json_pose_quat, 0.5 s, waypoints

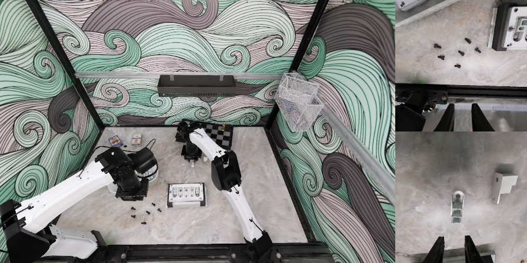R 420 -44 63, 2 0 -100, -14 -99 0, 25. L 156 152 200, 1 0 -100, 4 -100 0, 21. Camera -123 -65 854, 69 -1 -72, 0 -100 1
{"right": {"position": [0.420, -0.044, 0.063], "rotation": [0.001, -0.997, 0.070, -0.009], "gripper": 0.025}, "left": {"position": [0.156, 0.152, 0.200], "rotation": [0.001, -1.000, -0.021, -0.005], "gripper": 0.021}}

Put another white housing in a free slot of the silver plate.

{"right": {"position": [0.421, -0.045, 0.049], "rotation": [0.004, -0.997, 0.074, 0.000], "gripper": 0.026}, "left": {"rotation": [0.000, -1.000, -0.021, -0.006], "gripper": 0.020}}
